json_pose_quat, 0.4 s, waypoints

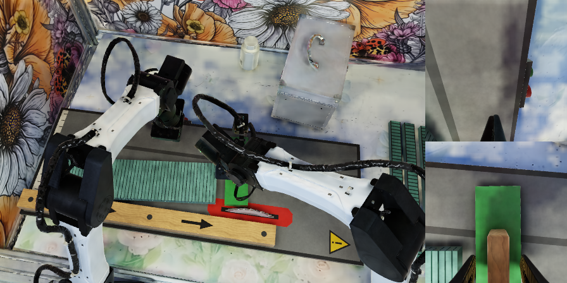R 308 3 88, 45 0 -90, -3 -100 -1, 47. L 400 167 84, 18 -3 -98, 98 -12 19, 0. Camera -37 37 896, 45 3 -89, 3 -100 -2
{"right": {"position": [0.308, 0.003, 0.088], "rotation": [0.004, -0.973, 0.015, -0.229], "gripper": 0.047}, "left": {"position": [0.400, 0.167, 0.084], "rotation": [0.074, 0.745, 0.660, 0.058], "gripper": 0.000}}

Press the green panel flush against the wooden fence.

{"right": {"position": [0.301, -0.002, 0.101], "rotation": [-0.011, -0.978, 0.011, -0.210], "gripper": 0.048}, "left": {"position": [0.400, 0.166, 0.084]}}
